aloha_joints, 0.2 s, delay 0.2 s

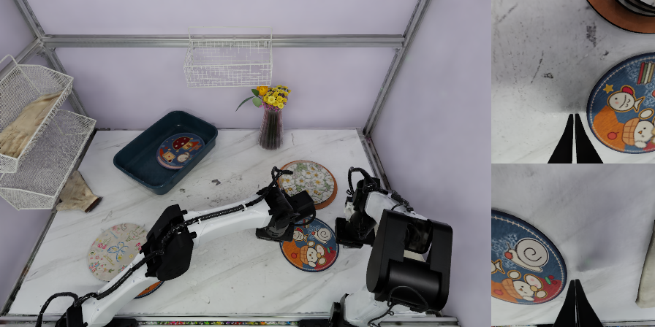R joints -18 89 47 -49 -3 -7, 230 -363 30, 0 5 -100, -17 -98 -5, 0. L joints -64 147 132 -68 -12 -53, 263 -153 29, 24 -3 -97, -17 -99 -1, 0. Camera -129 -74 824, 64 1 -76, 0 -100 0
[-1.125, 2.557, 2.312, -1.188, -0.210, -0.929, 0.00, -0.306, 1.546, 0.823, -0.853, -0.051, -0.126, 0.00]

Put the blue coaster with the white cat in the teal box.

[-1.124, 2.541, 2.231, -1.121, -0.214, -0.931, 0.00, -0.304, 1.563, 0.788, -0.800, -0.051, -0.124, 0.00]
